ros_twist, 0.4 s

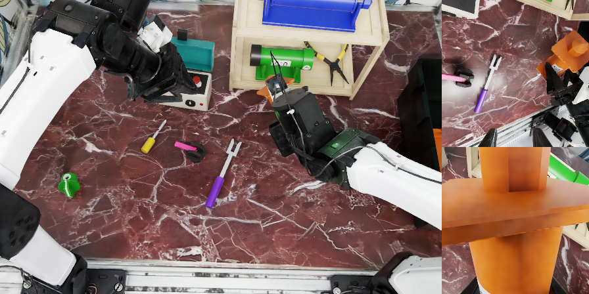R 330 -121 123, 71 5 -70, 38 -87 33, 46. L 316 88 236, 8 -58 -81, 10 -80 59, 33. Camera -49 19 822, 41 0 -91, 2 -100 1

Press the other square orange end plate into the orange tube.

right_twist: {linear: {x: -0.039, y: -0.119, z: -0.027}, angular: {x: -0.05, y: 0.46, z: -0.45}}
right_gripper: {position: 0.000}
left_twist: {linear: {x: -0.003, y: 0.008, z: -0.027}, angular: {x: -0.02, y: -0.35, z: -0.60}}
left_gripper: {position: 0.033}
